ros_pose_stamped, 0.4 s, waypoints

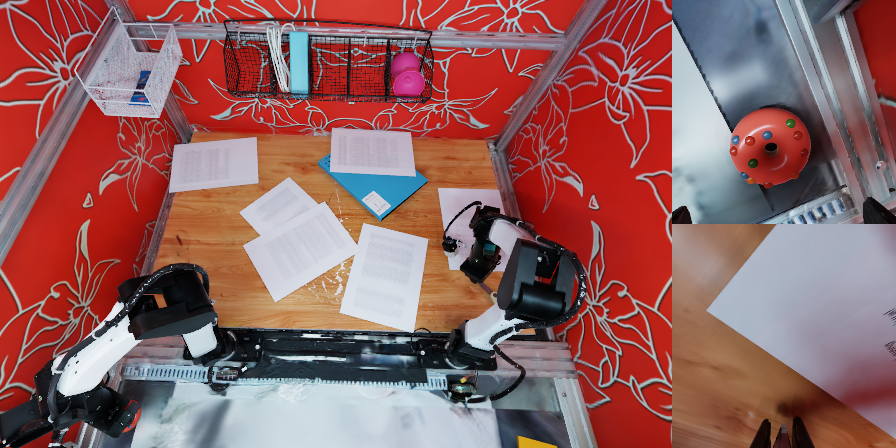R 212 -389 19, -20 -17 -96, 71 -70 -2, 10. L -152 507 83, -18 14 -97, 37 93 7, 94. Camera -121 23 939, 47 0 -88, 3 -100 2
right_pose: {position: {x: 0.2117, y: -0.3888, z: 0.0191}, orientation: {x: 0.914, y: 0.384, z: -0.127, w: 0.041}}
right_gripper: {position: 0.0104}
left_pose: {position: {x: -0.1517, y: 0.5071, z: 0.0827}, orientation: {x: -0.181, y: -0.977, z: -0.056, w: 0.100}}
left_gripper: {position: 0.0941}

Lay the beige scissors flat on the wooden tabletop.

right_pose: {position: {x: 0.2137, y: -0.3897, z: 0.0202}, orientation: {x: 0.914, y: 0.383, z: -0.124, w: 0.046}}
right_gripper: {position: 0.0000}
left_pose: {position: {x: -0.1582, y: 0.5043, z: 0.0735}, orientation: {x: -0.168, y: -0.981, z: -0.047, w: 0.082}}
left_gripper: {position: 0.0946}
